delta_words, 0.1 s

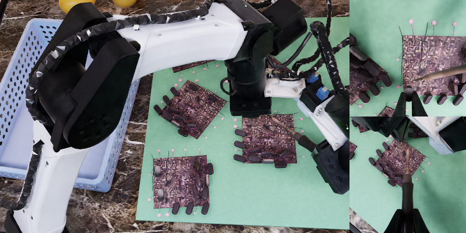R 156 647 279, -29 85 44, 84 0 55, 15. L 56 699 394, 9 100 0, -5 0 -100, 9. Camera 736, -11 87 49, 99 12 0

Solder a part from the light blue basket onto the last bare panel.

R left 2 down 4 away 1 tipaway 0 close 15 L left 1 down 13 near 1 tipleft 1 close 5
